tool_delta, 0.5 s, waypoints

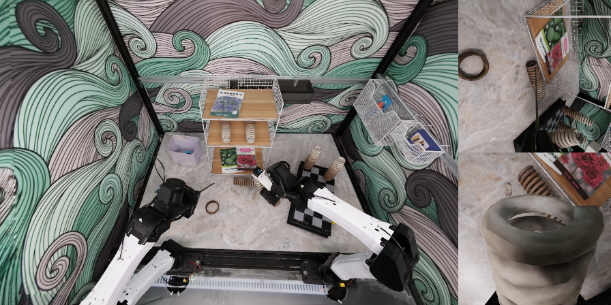R 142 727 363, -29 85 44, 68 -15 72, 47. L -135 658 314, 34 67 66, 29 -74 61, 3. Camera 897, -2 79 62, 100 2 0

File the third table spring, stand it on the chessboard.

R534520442495536525474 L442521521475476511497
